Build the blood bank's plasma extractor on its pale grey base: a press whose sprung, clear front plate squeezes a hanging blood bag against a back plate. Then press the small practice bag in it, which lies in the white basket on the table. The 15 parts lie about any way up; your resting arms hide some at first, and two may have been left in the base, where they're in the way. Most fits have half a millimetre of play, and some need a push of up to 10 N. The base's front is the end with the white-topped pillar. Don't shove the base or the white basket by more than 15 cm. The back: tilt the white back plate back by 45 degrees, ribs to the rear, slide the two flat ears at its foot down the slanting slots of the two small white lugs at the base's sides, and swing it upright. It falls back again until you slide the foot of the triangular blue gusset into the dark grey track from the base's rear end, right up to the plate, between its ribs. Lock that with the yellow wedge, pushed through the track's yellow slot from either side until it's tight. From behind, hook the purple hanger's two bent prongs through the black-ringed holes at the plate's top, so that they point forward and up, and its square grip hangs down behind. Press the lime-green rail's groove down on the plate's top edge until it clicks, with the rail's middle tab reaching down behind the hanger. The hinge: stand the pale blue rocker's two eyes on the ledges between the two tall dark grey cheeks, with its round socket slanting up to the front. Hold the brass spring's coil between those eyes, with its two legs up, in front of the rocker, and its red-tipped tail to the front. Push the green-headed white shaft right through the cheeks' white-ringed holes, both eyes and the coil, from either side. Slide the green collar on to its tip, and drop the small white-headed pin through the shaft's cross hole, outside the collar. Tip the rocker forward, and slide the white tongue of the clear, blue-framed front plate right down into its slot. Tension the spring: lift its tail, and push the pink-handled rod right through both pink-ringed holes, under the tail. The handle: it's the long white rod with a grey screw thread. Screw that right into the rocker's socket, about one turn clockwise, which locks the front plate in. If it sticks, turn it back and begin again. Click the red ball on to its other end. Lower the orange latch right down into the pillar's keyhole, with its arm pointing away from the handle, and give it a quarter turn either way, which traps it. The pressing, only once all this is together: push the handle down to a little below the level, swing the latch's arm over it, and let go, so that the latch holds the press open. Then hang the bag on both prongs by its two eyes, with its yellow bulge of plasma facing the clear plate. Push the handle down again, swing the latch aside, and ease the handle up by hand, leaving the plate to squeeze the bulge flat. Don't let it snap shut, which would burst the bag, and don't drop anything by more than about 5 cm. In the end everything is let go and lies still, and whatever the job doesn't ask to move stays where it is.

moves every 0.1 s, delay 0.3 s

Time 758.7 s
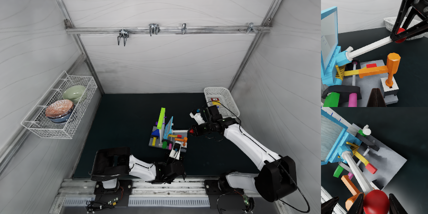C549 R543676352448580529582538542031 L523683333536522590593501463000

R503521500508496519500
R501521501508496519500
R499514501507497513500
R498512501508497512500
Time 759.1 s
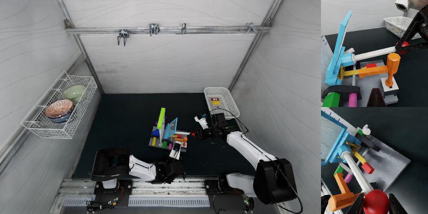C549 R546684351433567531573553543031 L523683333536522590593501463000

R498510502508497511500
R498512501507497512500
R497507501507497509500
R496504502507498507500
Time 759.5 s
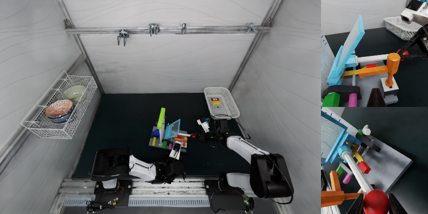C549 R547690351424555533564562544031 L523683333536522590593501463000

R496503502507498507500
R496504502507498507500
R497505501506498508500
R497504501507498507500
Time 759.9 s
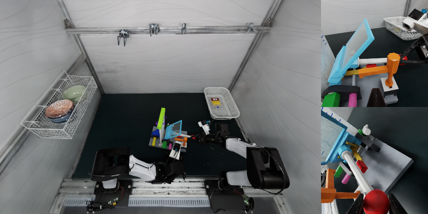C549 R548694351418546534557568546031 L523683333536522590593501463000

R497503501507498506500
R497499501506499504500
R497497501506499502500
R498497500505499501500
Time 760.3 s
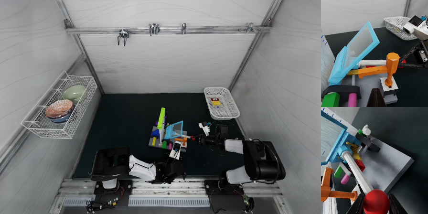C549 R548697351415540534552571547031 L523683333536522590593501463000

R498498500504499500500
R498499500503499500500
R498499500503499500500
R498499500503499500500
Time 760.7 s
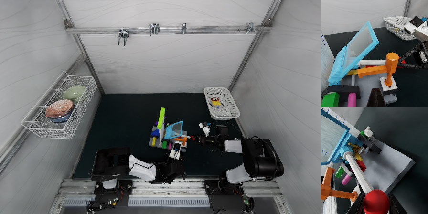C549 R547697352414537535550571549031 L523683333536522590593501463000

R498499499503499500500
R498499499503499500500
R498498499503499499500 L501501502
R498497499503499498500 L502501505
R499496499503499498500 L502502507
R499495499503499497500 L503501510499500499500
R499496499502499497500 L504500510
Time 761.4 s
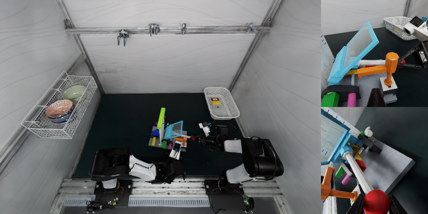C549 R547697352414536535550571549031 L523683333536522590593501462000

R499496499502500496500 L505499509
R499497499501500496500 L504501509499500499500
R499497499501500496500 L504501509
R499497499501499496500 L504500509
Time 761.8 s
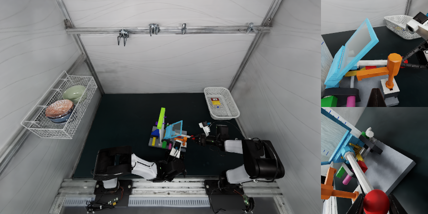C549 R547696352414537535550570550031 L524684335536524590593501463000

R499497499502499496500 L504501509
R499498499502499496500 L503501506
R499499499502499497500 L502499504
R499499499502499498500 L501497502
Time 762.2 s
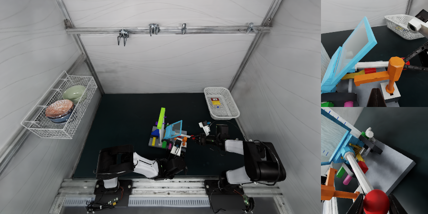C549 R547695352415538535552570549031 L525685338536524590593500463000

R499499499502499498500 L501496502
R500500499502500498500 L501496502
R499500499502500498500 L501496502
R499499499502500498500 L501497502
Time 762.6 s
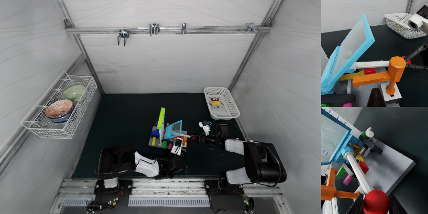C549 R547695352415539535552570549031 L526686339536525590593501463000

R499500499502500498500 L500498501
R500500499502500498500
R500500499502500498500
R499500499502500498500
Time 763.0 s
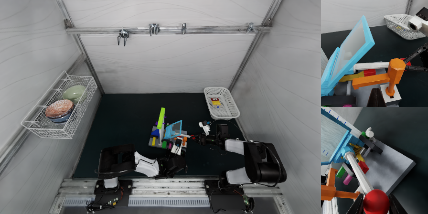C549 R547695352415539535552570549031 L526685339536524590593500463000

R499500499502500498500
R499500499502500498500
R500500499502500498500 L500501503499499500500
R499500499502500498500 L500501506
R499500499502500498500 L500501507
R499500499502500498500 L500502507
R500500499502500498500 L501503506501501501500
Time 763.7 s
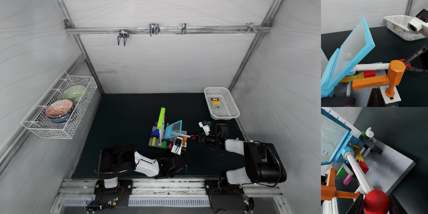C549 R547695352415539535552570549031 L526685339536524590593500463000

R500500499502500498500 L502503506
R499500499502500498500 L503502505502502500500
R499500499502500498500 L502501505501503500500
R500500499502500498500 L502501505502503499500
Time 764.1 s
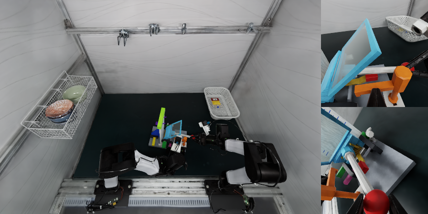C549 R547695352415539535552570549031 L526685342535524590593499464000

R499500499502500498500 L502502505501503500500
R499500499502500498500 L501504504501503501500
R499500499502500498500 L501505503501503501500
R500500499502500498500 L501505503501503501500
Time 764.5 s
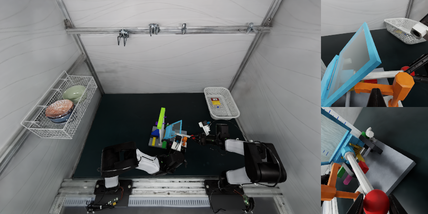C549 R547695352415539535552570549031 L527684344537522590593499462000

R499500499502500498500 L501506503501503501500
R499500499502500498500 L501506503501503501500
R500500499502500498500 L502506503502504501500
R500500499502500498500 L503506502502505501500
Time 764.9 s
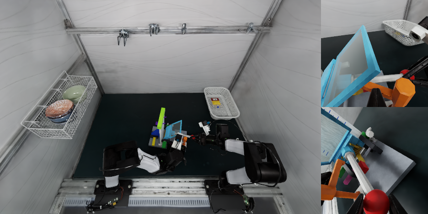C549 R547695352415539535552570549031 L528684346539520590592499460000

R499500499502500498500 L503506502501506501500
R499500499502500498500 L503505501501507501500
R500500499502500498500 L504504501501508500500
R500500499502500498500 L504505500500509501500
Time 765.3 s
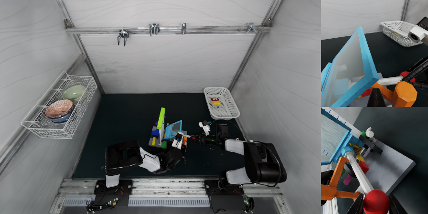C549 R547695352415539535552570549031 L529684348542518589590499457000

R499500499502500498500 L505506500500509501500
R499500499502500498500 L505505499500509501500
R500500499502500498500 L506505498500509501500
R500500499502500498500 L506506498500509501500
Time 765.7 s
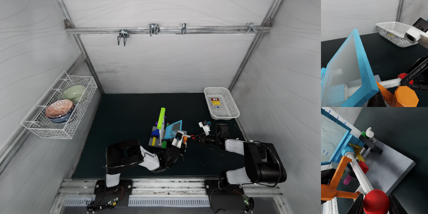C549 R547695352415539535552570549031 L530684349548517586588499452000

R499500499502500498500 L506506498499509502500
R499500499502500498500 L506507497499509502500
R500500499502500498500 L504506496499507501500
R500500499502500498500 L502506496500505501500
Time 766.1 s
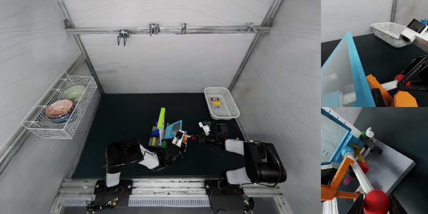C549 R547695352415539535552570549031 L532683350554517583584499446000

R499500499502500498500 L500506496500503501500
R499500499502500498500 L499506497
R500500499502500498500 L498506497
R500500499502500498500 L498506498
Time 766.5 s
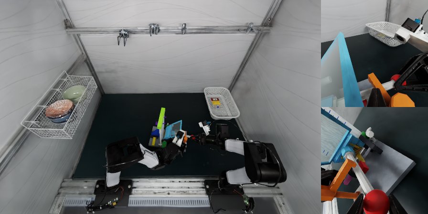C549 R547695352415539535552570549031 L534684350558517580581499441000

R499500499502500498500 L498505498
R499500499502500498500 L499503499
R500500499502500498500
R500500499502500498500
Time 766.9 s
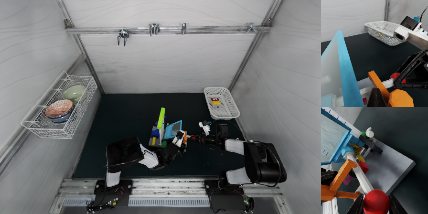C549 R547695352415539535552570549031 L534685349559518579580500440000

R499500499502500498500
R500497499502500496500
R500494499502500494500
R500491499501499492500
R500491499501499491500
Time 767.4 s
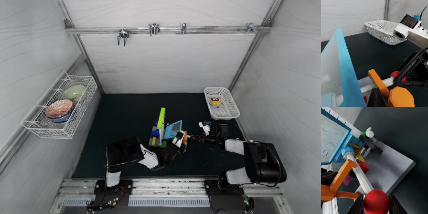C549 R547695352415539535552570549031 L533685349559518579580500440000

R499491499500500491500
R499492498500500491500
R499492499500500490500
R499492499500500491500
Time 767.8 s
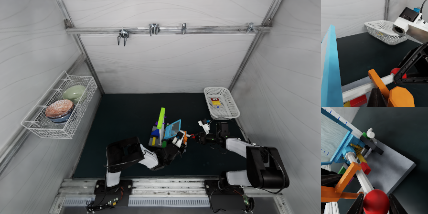C549 R547692352417543534555567549031 L533685349559518579580500440000

R499493499500499491500
R499493499501499491500
R499494499502499493500
R499494499503499496500
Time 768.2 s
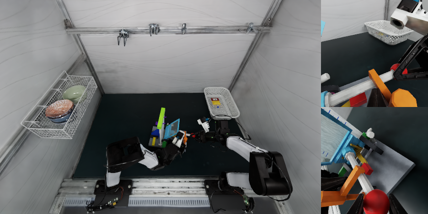C549 R547689352421551533561563548031 L533685349559518579580500440000

R499494499504499498500
R499494499504498499500
R499494499504498499500
R498494499504498499500
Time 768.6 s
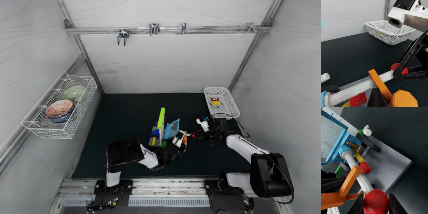C549 R547689352424557532565561546031 L533685349559518579580500440000

R499494499503499500500
R499494499
R498495499
R499495499
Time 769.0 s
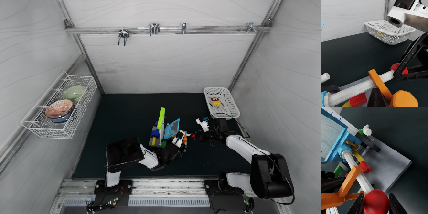C549 R547689352425557533566559547031 L533685349559518579580500440000

R499498500501499501523 L498500498
R500500500500500500523 L497499496
R500502500499500500514 L495496492
R501504500 L494492489
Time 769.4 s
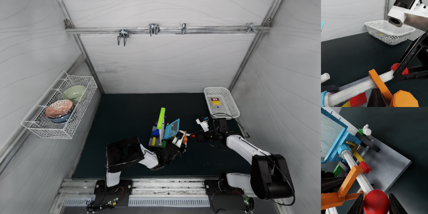C549 R547689352426558533566558547031 L533685349559518579580500440000

R501505500 L491486484
R501504500497501500500 L488479480501500497500
R501504501497501500500 L486475476501499496500
R501504500497501500500 L484476476501499497500
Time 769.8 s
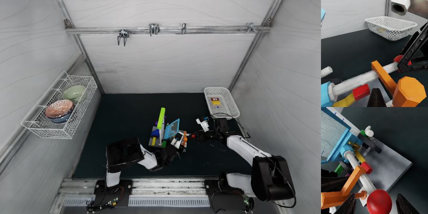C549 R547688352425557534566557549053 L531688348558521579580502440000

R509498498 L484480478500498497500
R515494495 L485484481500498498500
R517491493 L487487485500497498500
R515490491 L489490489
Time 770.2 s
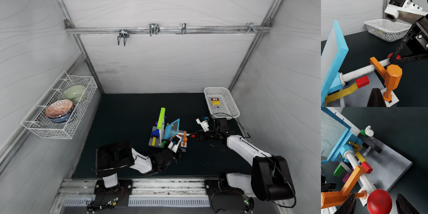C549 R547688351425558533566557549053 L527683340560519578579501439000

R511491490 L491491492
R510493491 L493491494
R509495492 L494491494
R508495492 L495491494
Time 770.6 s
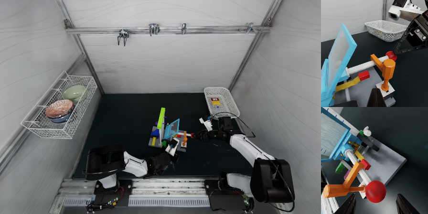C549 R551685351426558534567558547053 L523681336560518578579501439000

R507495493 L495491494
R507494493 L495491494
R505494495 L496491495
R503496496 L497492497
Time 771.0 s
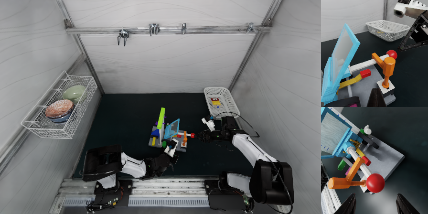C549 R554683349426558533566558547053 L522680334559518579580502440000

R501498496 L498492498
R501499497 L498492498
R501499498 L498492498
R502499499 L499493498
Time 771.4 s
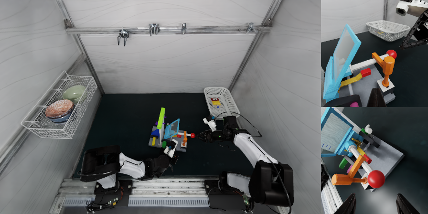C549 R555682348426558532566558548053 L521680334559518579580502440000

R501499499 L499497499
hold
hold
hold
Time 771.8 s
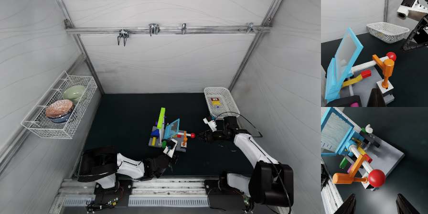C549 R556682348425558532566558547053 L521678333559517579580500441000

hold
hold
R514496499500503497485
R527492498501505493485
R544494513502510485491
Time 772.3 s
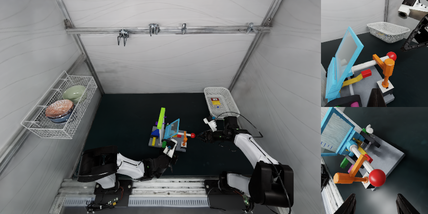C549 R555682347425558532566559548053 L520678333558518579581500441000

R552500526502513477500
R555509540501515474500
R556515549499516474500
R556517556499517476500
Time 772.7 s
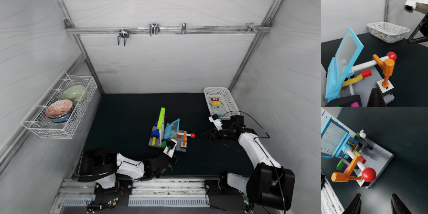C549 R564678350432561540573553544038 L520678333558518579581500441000

R556514562501517478500
R556512565503518480500
R555511567504518481500
R554512567504517483500
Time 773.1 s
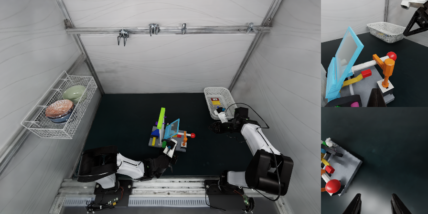C549 R577680362449573546586538535038 L520678333558518579581500441000

R553513568504517484500
R552515567504517485500
R551518566505516486500
R548522564505516487500
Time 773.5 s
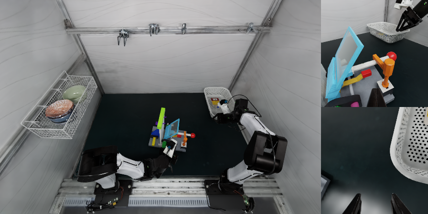C549 R593684383470579553595522522038 L520678333558518579581500441000

R547525563505515488500
R541525555504514489500
R535524548504512491500
R527520536503510493500
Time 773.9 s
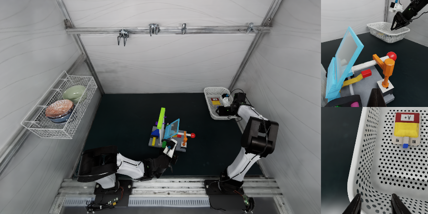C549 R606690402485580558599511511038 L520678333558518579581500441000

R521517528503508494500
R515512518502507495500
R512508511502506496500
R510505508502505497500
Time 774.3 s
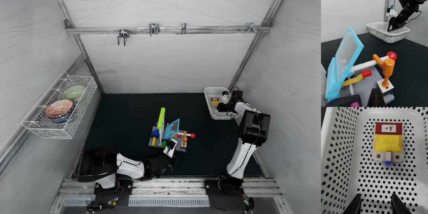C549 R614697414493580560600505505038 L520678333558518579581500441000

R509504508502505497500
R508505507501505497500
R508506506501505497500
R506505505501504498500
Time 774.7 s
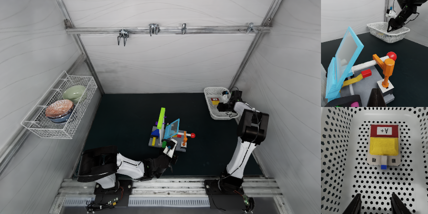C549 R616698417496579561600503503038 L520678333558518579581500441000

R504504504
R502502502
hold
hold
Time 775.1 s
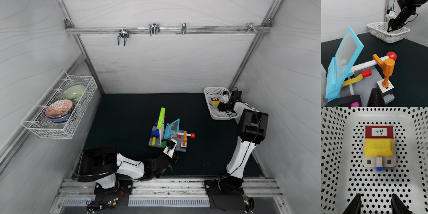C549 R618699418500579562600501499038 L520678333558518579581500441000

hold
hold
R501498503493499500500
R502494508487499500500
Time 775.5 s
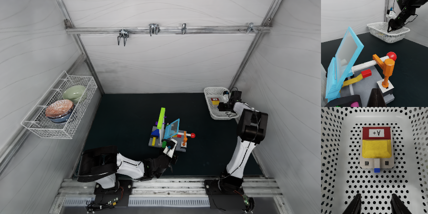C549 R618699419501578562600500498038 L520678333558517579581500441000

R502493507482499500500
R497498497477499500500
R492510484476498501500
R489518478477498501500
R489521475481498501500
